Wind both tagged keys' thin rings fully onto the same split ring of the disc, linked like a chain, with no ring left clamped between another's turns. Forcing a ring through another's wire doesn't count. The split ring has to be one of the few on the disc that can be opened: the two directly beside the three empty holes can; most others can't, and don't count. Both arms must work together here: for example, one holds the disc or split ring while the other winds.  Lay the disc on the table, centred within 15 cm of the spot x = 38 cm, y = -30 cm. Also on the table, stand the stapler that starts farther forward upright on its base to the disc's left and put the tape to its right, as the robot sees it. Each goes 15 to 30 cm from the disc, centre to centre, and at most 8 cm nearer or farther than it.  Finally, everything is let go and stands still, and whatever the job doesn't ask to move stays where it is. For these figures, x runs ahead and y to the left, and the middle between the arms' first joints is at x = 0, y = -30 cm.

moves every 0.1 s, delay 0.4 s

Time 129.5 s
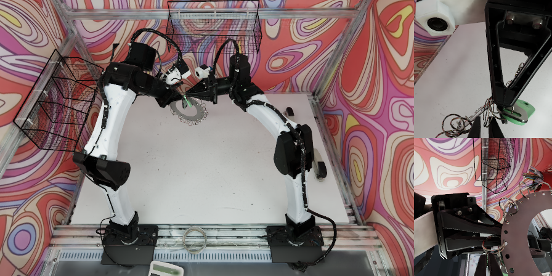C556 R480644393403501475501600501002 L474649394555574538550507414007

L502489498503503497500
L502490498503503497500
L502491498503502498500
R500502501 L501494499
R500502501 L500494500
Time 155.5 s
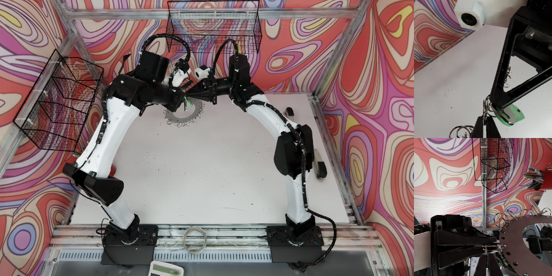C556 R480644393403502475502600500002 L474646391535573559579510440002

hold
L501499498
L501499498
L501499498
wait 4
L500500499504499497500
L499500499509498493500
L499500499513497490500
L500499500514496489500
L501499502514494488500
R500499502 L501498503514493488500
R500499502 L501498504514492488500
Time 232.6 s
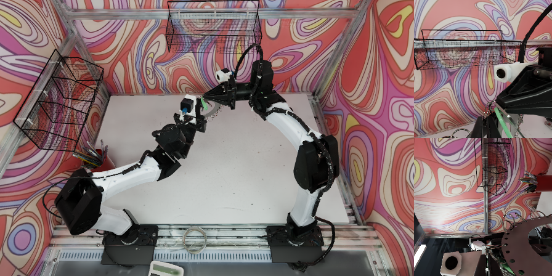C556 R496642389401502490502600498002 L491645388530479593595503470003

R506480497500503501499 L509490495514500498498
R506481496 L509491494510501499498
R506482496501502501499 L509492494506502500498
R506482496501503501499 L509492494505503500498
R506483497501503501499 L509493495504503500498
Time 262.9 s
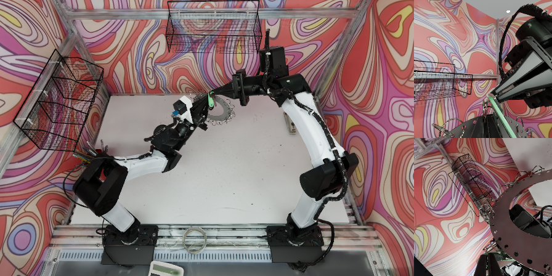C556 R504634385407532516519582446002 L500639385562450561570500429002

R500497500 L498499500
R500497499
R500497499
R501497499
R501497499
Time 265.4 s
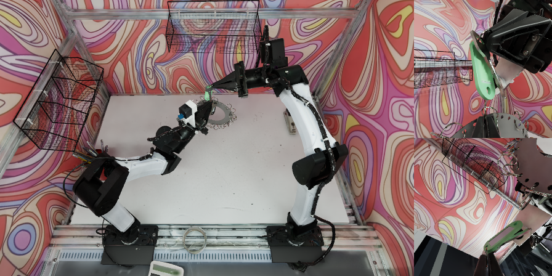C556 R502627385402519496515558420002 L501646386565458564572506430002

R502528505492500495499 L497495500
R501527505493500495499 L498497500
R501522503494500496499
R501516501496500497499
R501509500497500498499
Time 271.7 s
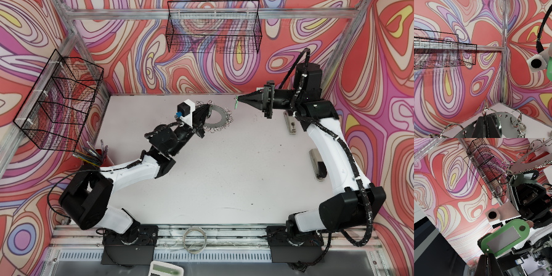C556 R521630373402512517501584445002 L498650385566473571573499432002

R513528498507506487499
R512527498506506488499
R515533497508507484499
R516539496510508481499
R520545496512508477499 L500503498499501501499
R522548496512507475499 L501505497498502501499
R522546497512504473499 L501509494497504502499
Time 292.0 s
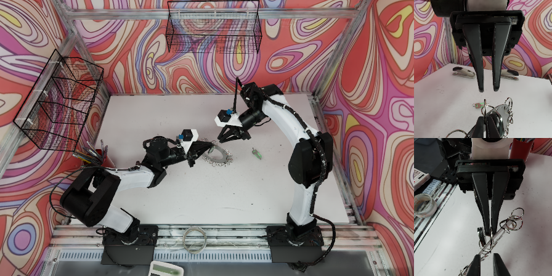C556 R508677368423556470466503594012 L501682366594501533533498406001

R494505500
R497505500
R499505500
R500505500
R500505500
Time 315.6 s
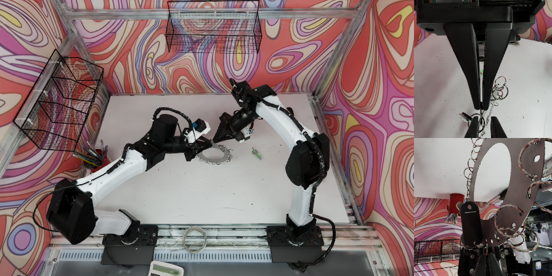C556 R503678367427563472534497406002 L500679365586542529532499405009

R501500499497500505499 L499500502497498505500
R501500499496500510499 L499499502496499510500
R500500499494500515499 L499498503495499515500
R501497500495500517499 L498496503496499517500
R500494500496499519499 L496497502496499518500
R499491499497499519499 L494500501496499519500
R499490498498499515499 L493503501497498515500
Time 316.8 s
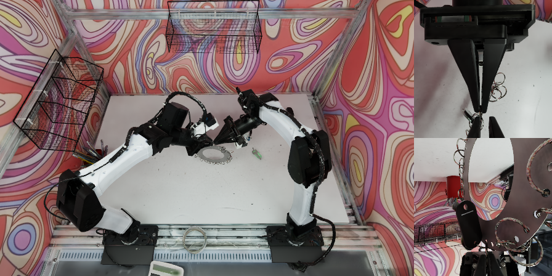C556 R504680367415542467534494406002 L500678365574563522532496405008

R501494496 L499495506504499501500
R501494496 L499496506503499500500
R501495496 L499497506
R501496496 L500498505
R501496497 L501498504
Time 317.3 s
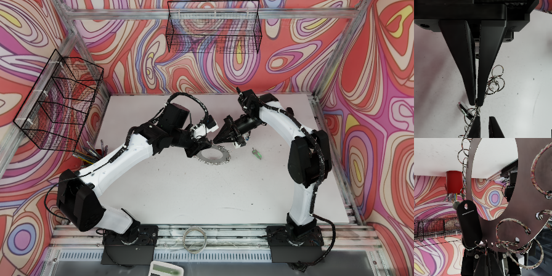C556 R503680367414539467534497406002 L499679364571566522533496406007

R501496497 L500498503
R500496497 L500499503
R500497498 L500499503
R499497499
hold
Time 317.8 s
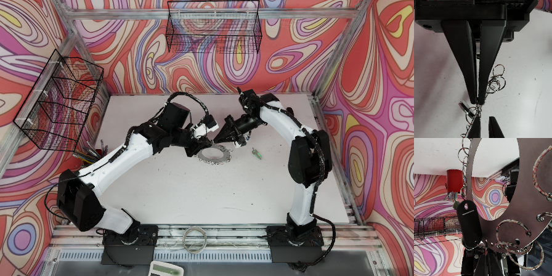C556 R504679367414539467534497406002 L499679364571566523533497406007

R499502502
R499502502
R499502502
R499502502
R499502502
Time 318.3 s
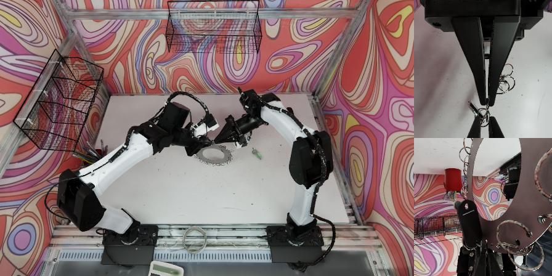C556 R504678366414538467534495406002 L499678365571566525534499406007

R499502501 L501500498
R499502501 L501500498
R499502501 L501500498
R500502501 L501501498
R500502502 L500501498
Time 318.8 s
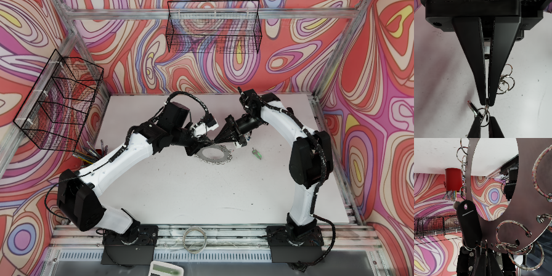C556 R504678366414538467534496406002 L499678365571566525534499406007

R500502501 L500501498
R500502501 L500501498
R500502501 L500501497
R501502501 L500501497499500500493
L500501497499500501493
L500501498
L500501497
L499501498
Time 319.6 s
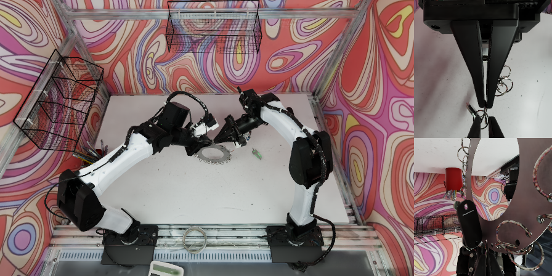C556 R504678366414538467535497406002 L499678365572566524533498406005

hold
L499501499
hold
hold
hold
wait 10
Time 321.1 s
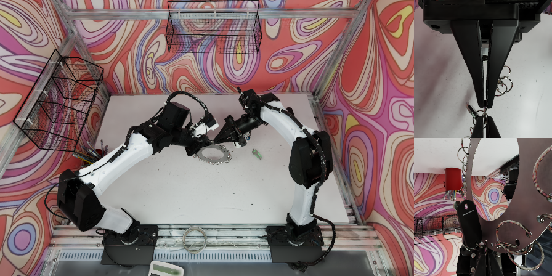C556 R504678366414538467535497406002 L499678365571566524534498406002

L499499500
L498498499
L496497499
L495496499
L496496499
L497496498
L497496498
L497496498
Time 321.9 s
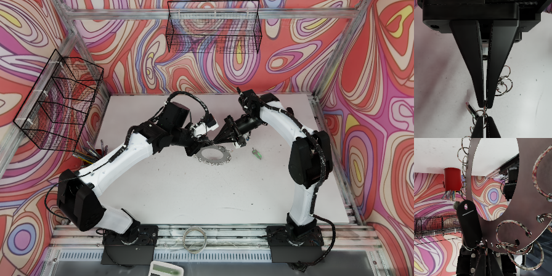C556 R503678366414538466535496406002 L499678365571567524534497406002

L497496499
L497496498
L497496498
L498496498
L498497499
R501501502 L498497499
R501501502 L499497499
R502501502 L499497499
R502501502 L499498500
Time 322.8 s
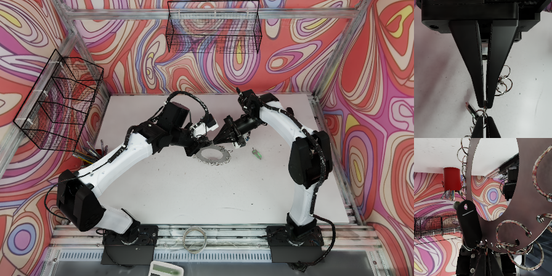C556 R503678366414538466536496407002 L499678364570567523534498406002

R502501502 L499498500
R502502502
R502502502
R502502502
R502502502 L502501500
R502502502 L504503501
R502502502500501500514 L504503501
R502502502500501500509 L504503501
R502502501500501500505 L504502501
R496500495 L507500505501499497499
R493499492499497501500 L507500506501499497499
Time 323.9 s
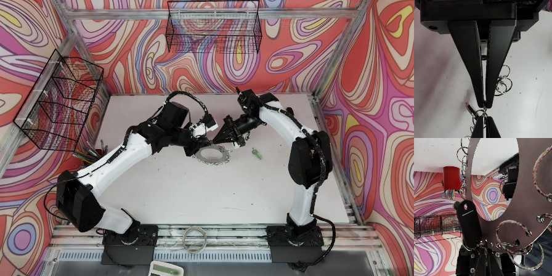C556 R503677366414538466536497407003 L498678364570567524533499406002

R494499492499497501500 L507500506501499497499
R496498495 L506500506501499497499
R498498497 L505501505
R499498498 L504502503
R503496500 L503503502
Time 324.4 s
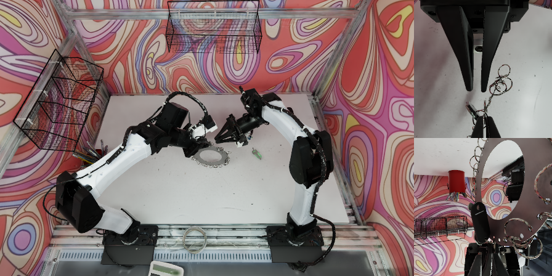C556 R505679368414539468533497406009 L498678363570568523533498405002

R508494502 L502503501
R514493505500501502500 L501503500
R518492508
R529494513501506502500
R536495516502509501500
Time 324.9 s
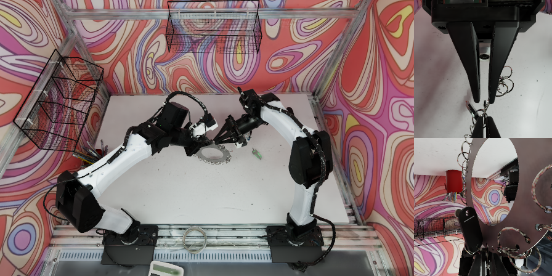C556 R504679366414540467534496406009 L499678365571566525534499406002

R532496513502508501500
R532501510508504498512 L498499500500499500499
R532505509514499495512 L497497501501497499499
R528510507520494492507 L495494503501495497499
R524514507523490490500 L493490505502493496499
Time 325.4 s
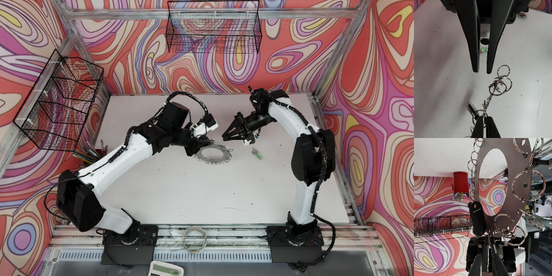C556 R513678371412539473528496404009 L499678365571566525534498406002

R519517508524488489500 L491483507504492495499
R517521508524486488500 L489477509506490494499
R518523509523486487500 L487475511507488494499
R518523510524485486500 L486476512507487494499
R519522510524485486500 L485476514507486493499
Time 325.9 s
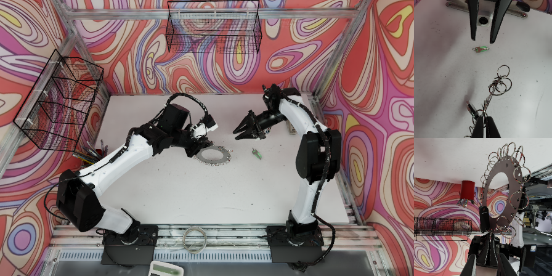C556 R523681375415548478530511405021 L499680365571566525536496407002

R519522511524484486500 L485476515507485493499
R519522513524483486500 L484474516507484493499
R518522514523483486500 L484472516508483492499
R518522515523482486500 L483471517509483492499
R517522514523481486500 L482471518510482492499
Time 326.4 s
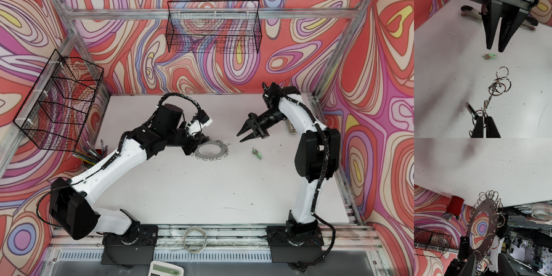C556 R528689376426564479548528417021 L496675367572560535547496412002

R517522514523481486500 L482470519510482492499
R517523514522480485500 L481469519510481492499
R518524513521480485500 L481468519511481492499
R518523513520480484500 L480467519512481492499
R519523513519480484500 L480467519512481493499
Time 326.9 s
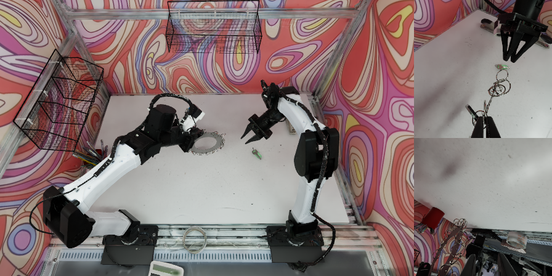C556 R534696379440578482568537437021 L492669371569553549560496420002

R519522514519480484500 L481466518512481493499
R520521514519479484500 L481466517512481493499
R520521515519479483500 L481466516513481493499
R520519516518479483500 L482466515513482493499
R519517517518478483500 L482466514513483493499
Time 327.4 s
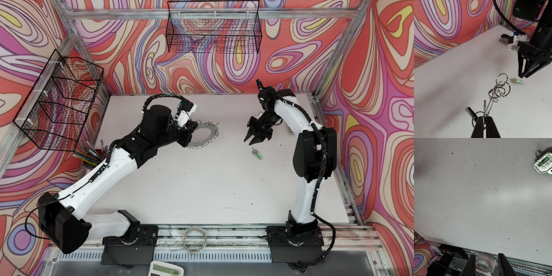C556 R538704382457589488586536463021 L487664376562545565574497432002

R519516517518478483500 L482466513513483493499
R520517517517478482500 L483466512512484494499
R520518517517479482500 L484467511512485494499
R519517519517480482500 L484468510512485494499
R516511518514485486500 L486470508511488495499
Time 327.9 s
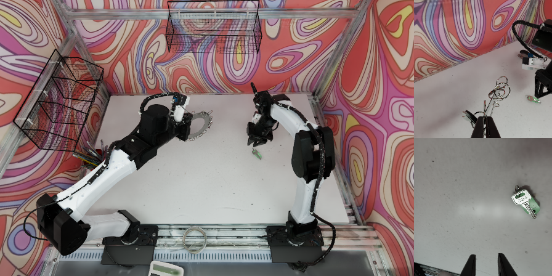C556 R544712384475597494597524492021 L483658382550536579585499447002

R512508517512489490500 L488473506509490496499
R509507516510493493500 L489476505508492496499
R508510512508495494500 L491477504507493496499
R507509510507497495500 L492477503507493496499
R506508510507497496500 L492478503507494497499
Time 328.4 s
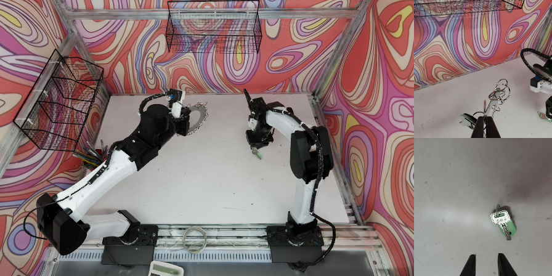C556 R549721386492600501598507517021 L480654385541528587590499457002

R505507509506498496500 L493478503507494497499
R505505509506498496500 L493478503507495497499
R504502509505499497500 L493477504508494497499
R504501508504499497500 L492476505508493496499
R504500508504500497500 L492477504507493496499
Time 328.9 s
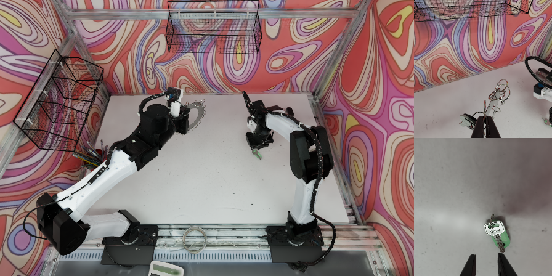C556 R550725387495600505597503523021 L478653386538526589592500461002

R504500507504500497500 L493480503507494497499
R504500507504500497500 L495481502506495497499
R503500505503500498500 L495482502506496497499
R502500503 L495483502505496498499
R501500502 L495483502505496498499
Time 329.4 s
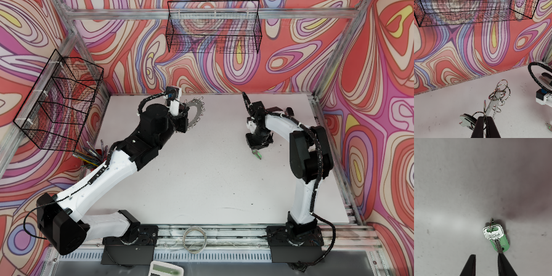C556 R550726388496600507597502524021 L477651387535524591593500464002

L496485501504497498499
L497486501504498498499
L498488500503499498499
L499490500
L500492499
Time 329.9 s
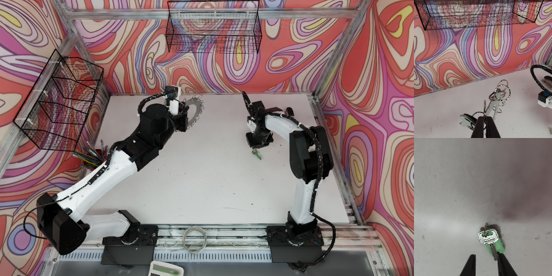C556 R551726389498599510597499524021 L477650387533522592594500467002

L500495499
L500498499
hold
hold
hold
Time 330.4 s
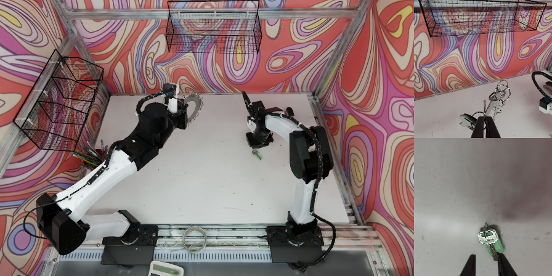C556 R551726389498599510597499524021 L476647388531518593595499468002

R498504502497498494492
R497508505494496488492
R496511507492495484495
R498510506493496484500
R503505502494498487500
R507504499496500491500
R508504499497501494500 L500502500
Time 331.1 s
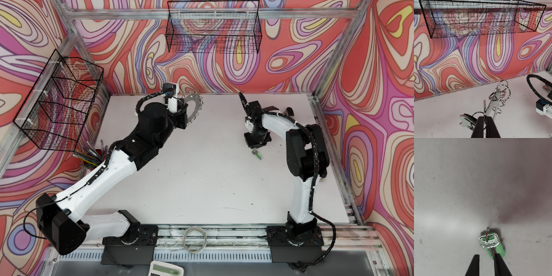C556 R549728391503600507596495527014 L476646388532518593595499468002

R507504499498501496500
R506506499498501497500
R505507500499501497500
R505507500
R505506500
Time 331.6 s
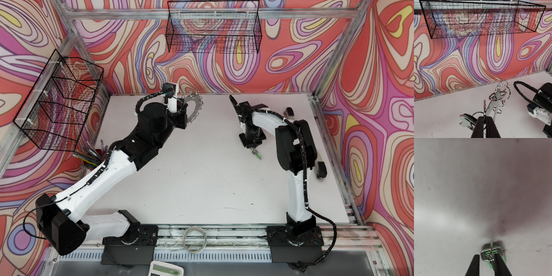C556 R548731392514599502594486531013 L476646387532518593595499468002

R505505499
R505505498
R505505498
R504504498
R503503499
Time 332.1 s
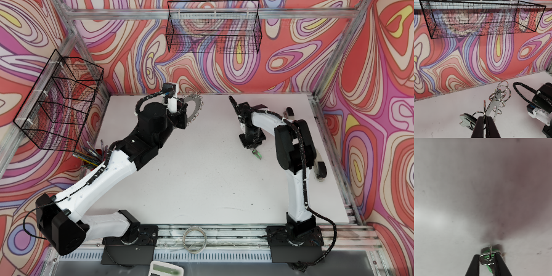C556 R549732392515599502594485531013 L476646387532518593595499468002

R502501499
hold
hold
hold
hold
